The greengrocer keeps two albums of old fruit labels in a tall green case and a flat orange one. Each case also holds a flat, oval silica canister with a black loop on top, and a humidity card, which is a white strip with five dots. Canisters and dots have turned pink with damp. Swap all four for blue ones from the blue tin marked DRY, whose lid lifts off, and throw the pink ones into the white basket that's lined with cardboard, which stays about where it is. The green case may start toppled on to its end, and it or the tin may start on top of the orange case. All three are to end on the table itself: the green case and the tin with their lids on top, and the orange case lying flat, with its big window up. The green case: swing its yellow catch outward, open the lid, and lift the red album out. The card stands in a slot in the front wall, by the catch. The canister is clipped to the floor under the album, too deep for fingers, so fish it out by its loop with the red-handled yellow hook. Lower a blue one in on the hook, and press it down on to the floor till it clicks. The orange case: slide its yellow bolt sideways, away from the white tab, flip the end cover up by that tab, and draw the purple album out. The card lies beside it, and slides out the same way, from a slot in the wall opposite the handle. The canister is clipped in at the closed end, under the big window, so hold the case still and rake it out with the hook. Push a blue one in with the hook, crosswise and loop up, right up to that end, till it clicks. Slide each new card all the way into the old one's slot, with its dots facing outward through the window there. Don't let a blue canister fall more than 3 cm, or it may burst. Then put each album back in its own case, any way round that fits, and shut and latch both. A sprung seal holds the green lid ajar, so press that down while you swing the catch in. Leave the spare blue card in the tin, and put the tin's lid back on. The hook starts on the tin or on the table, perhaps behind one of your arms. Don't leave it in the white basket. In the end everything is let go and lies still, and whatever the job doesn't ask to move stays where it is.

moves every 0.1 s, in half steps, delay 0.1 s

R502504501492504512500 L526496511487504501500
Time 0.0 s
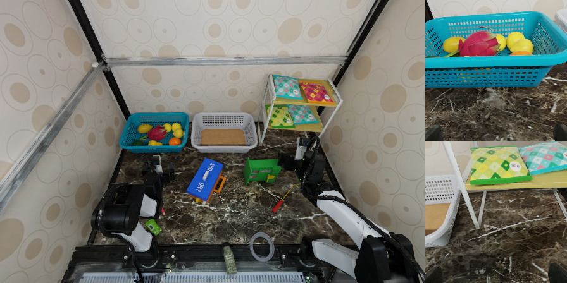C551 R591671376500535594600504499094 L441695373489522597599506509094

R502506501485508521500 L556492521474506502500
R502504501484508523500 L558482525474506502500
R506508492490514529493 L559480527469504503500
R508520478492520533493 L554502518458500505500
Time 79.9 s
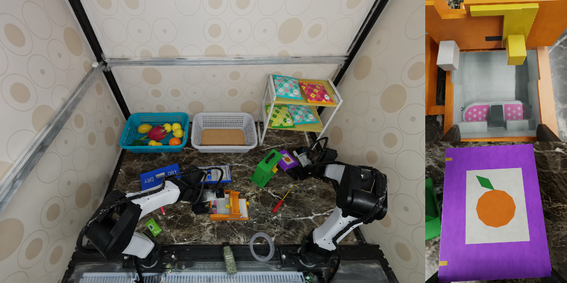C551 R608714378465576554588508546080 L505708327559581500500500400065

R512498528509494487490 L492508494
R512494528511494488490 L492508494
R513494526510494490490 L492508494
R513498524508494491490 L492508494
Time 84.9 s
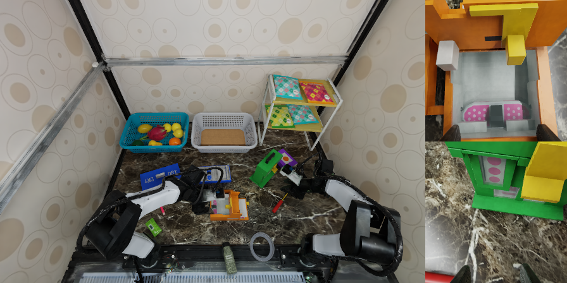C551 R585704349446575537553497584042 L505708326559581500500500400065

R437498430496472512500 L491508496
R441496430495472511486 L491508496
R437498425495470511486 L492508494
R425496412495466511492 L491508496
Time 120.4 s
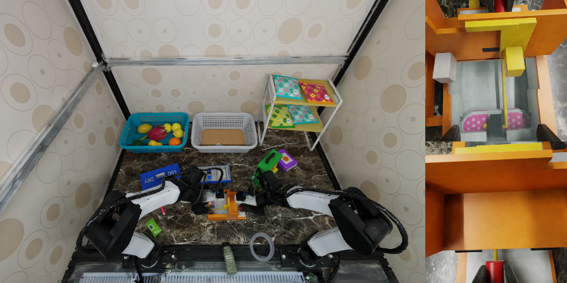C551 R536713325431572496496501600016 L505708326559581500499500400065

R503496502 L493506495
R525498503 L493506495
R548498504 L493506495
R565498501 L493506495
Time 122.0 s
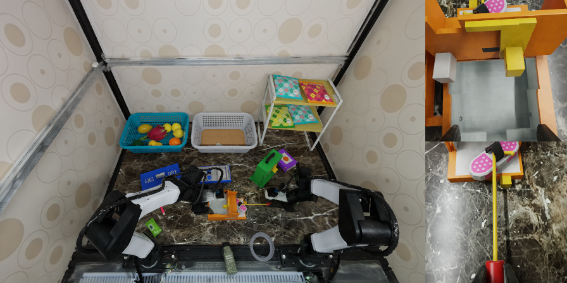C551 R569713330432573500498498600016 L505708326559581500499500400065

R529450479494494501490 L493506495
R529438479494496501490 L493506495
R514450473493494503490 L493506495
R504468469491494503490 L493506495
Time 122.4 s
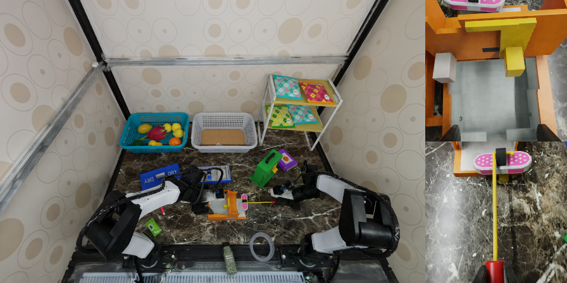C551 R573707331432574500496496600016 L505708326559581500499500400065

R497486466488496504490 L493506495
R497490473491498503490 L493506495
R498490479492498504490 L493506495
R496490481493498503490 L493506495
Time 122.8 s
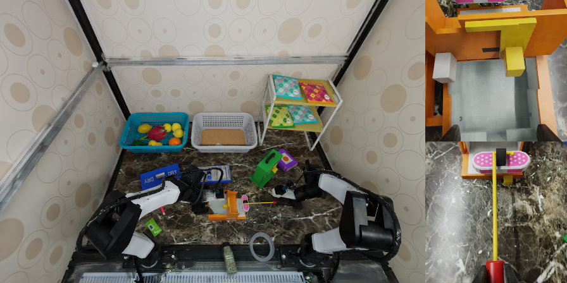C551 R574705329432573498495497600016 L505708326559581500499500400065

R497490483493500503490 L493506495
R498492489 L495506497
R499494494 L493506495
L493506495
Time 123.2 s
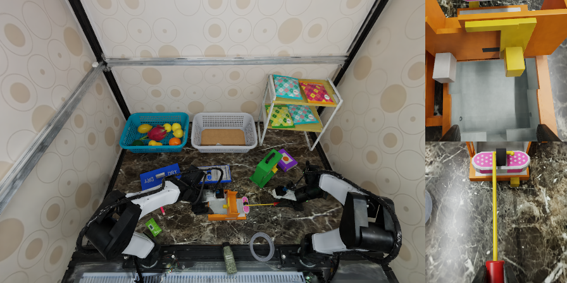C551 R574704327432573496494500600016 L505708326559581500499500400065

L493506495
L493506495
L493506495
L493506495
L493506495
L493506495
L493506495
R488456524505514503490 L493506495
R478414546507530507490 L493506495
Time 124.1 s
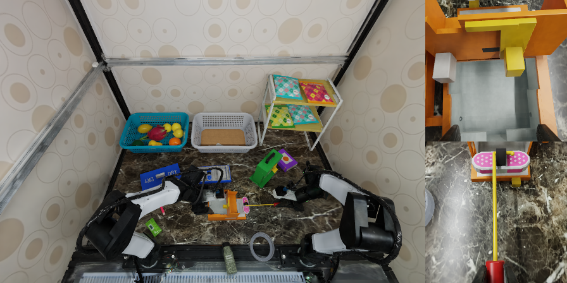C551 R574704327432573496495501600016 L505708326559581500499500400065

R467380565509544511490 L493506495
R459372569504550515490 L493506495
R454388570496554519490 L493506495
R454400580496558519490 L493506495
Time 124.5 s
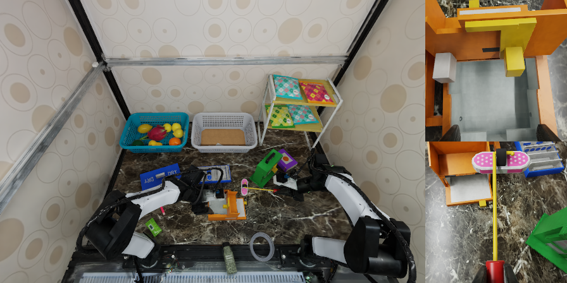C551 R570686336431571515512491599016 L505708326559581500499500400065

R451412595500560522490 L493506495
R451416610505562518490 L493506495
R454434619509562516490 L493506495
R456444623511560512490 L493506495
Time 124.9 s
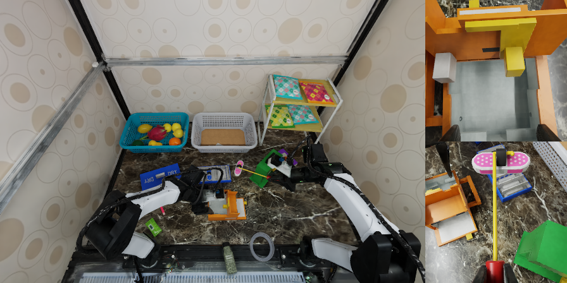C551 R561675345430566528535498594016 L505708326559581500499500400065

R460454621514556512490 L493506495
R458464624515552510490 L493506495
R452468625519550511490 L493506495
R448468627522548510490 L493506495
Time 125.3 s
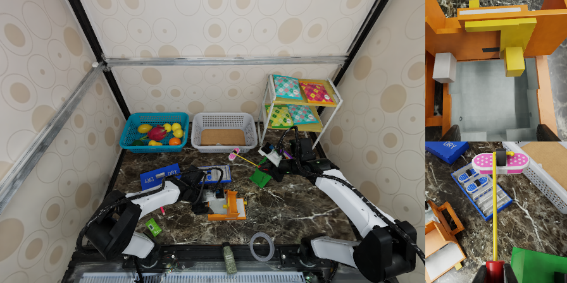C551 R553673356436566539554502584016 L505708326559581500499500400065

R463464606525540510490 L493506495
R462462605525538510490 L493506495
R453464603526538511490 L493506495
R435470611526538511490 L493506495
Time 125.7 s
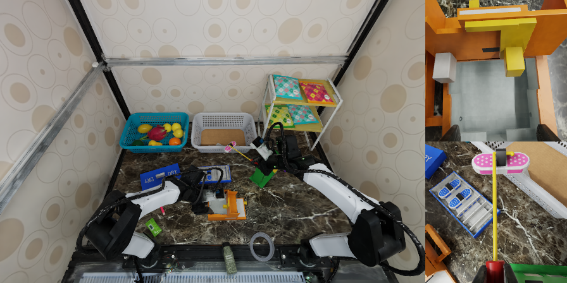C551 R547676365443567547565503576016 L505708326559581500499500400065

R450468594525532510490 L493506495
R451466592525534510490 L493506495
R445464593525534513490 L493506495
R431468600525536513490 L493506495
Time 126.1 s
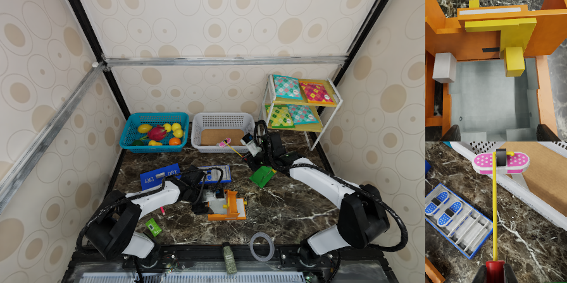C551 R539680373449568552573503569016 L505708326559581500499500400065

R440470583524530512490 L493506495
R440470576522532510490 L493506495
R434468574520534509490 L493506495
R419470578518536510490 L493506495
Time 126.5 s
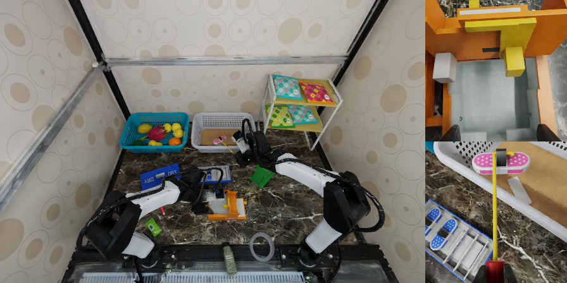C551 R530684379455570556579502561016 L505708326559581500499500400065

R434472564518530510490 L493506495
R448484551513532506490 L493506495
R456486543510532502490 L493506495
R453486543510532502490 L493506495
